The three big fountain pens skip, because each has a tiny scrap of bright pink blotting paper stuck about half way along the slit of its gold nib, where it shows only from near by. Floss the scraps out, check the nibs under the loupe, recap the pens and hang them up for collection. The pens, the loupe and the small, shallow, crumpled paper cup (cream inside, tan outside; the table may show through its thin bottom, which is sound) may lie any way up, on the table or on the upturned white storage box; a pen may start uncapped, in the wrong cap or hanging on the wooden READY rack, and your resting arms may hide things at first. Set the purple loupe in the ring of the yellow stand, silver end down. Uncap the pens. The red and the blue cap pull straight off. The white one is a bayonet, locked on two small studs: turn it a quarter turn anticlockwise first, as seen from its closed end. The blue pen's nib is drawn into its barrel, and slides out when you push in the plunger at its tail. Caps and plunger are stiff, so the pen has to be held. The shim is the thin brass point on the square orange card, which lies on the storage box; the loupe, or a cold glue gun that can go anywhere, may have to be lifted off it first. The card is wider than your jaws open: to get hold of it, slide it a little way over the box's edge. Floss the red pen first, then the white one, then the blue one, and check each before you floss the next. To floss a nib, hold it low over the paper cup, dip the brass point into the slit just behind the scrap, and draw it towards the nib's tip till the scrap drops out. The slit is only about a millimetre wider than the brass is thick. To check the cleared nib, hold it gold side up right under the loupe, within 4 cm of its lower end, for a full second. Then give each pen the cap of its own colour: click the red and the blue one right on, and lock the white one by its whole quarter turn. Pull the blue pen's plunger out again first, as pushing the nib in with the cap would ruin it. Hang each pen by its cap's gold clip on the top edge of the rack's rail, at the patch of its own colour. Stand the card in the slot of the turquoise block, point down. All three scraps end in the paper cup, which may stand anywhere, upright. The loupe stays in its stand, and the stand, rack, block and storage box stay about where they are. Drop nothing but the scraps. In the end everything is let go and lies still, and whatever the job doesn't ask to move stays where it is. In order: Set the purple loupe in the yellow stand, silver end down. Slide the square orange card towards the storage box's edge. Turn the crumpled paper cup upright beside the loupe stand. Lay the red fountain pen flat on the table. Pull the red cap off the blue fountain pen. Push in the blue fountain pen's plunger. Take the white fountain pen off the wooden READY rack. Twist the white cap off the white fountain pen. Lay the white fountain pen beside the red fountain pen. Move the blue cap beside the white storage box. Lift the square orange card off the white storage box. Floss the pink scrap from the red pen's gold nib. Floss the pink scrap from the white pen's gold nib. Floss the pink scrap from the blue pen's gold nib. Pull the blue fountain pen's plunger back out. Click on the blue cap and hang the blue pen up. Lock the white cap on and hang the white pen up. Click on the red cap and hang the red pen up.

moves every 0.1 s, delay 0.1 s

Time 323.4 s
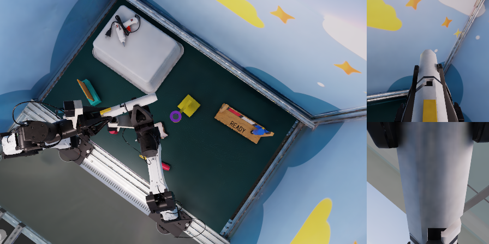C586 R465714283493409541535460415026 L447717274593504535534462414027

R500502503 L499499502
R500501502 L499499502
R500501502 L499499502
R500501502 L499499502
L499499502
L499499502
L499499502
L499499502
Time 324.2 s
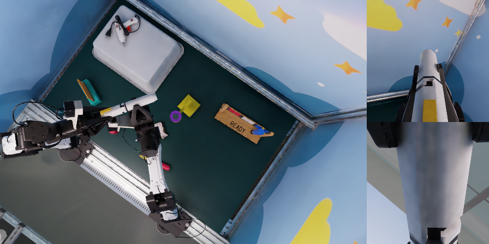C586 R465714283492409541535459416026 L447717274593504536535463414027

L499499501
hold
L499499501
L499499501500500499522
L499499501500500499522
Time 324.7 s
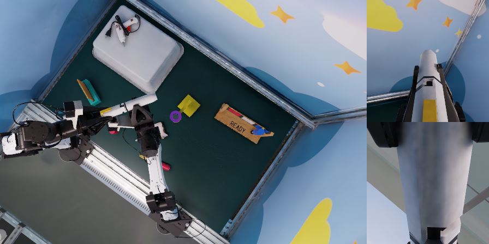C586 R465714283492409541535459416026 L447717274593504536535465413028

L500499500499500499519
R507499498502502504490 L502499491495505497500
R510498498502503505490 L503498488494507496500
R510498497502503505490 L503498489493507496500
R509499498501502505490 L501497490494506496500
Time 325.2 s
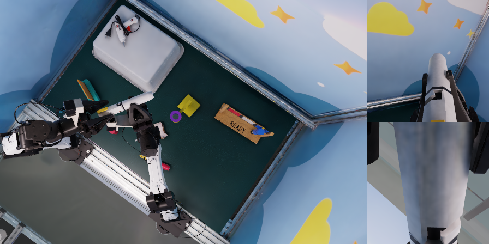C586 R463714284487410542534457417026 L447718278591504542541470414047

R508500499501502504490 L499496492495505497500
R505501500 L493497493497503498500
R503501501 L487497493
R501502502 L474498490
R500502503 L464499487
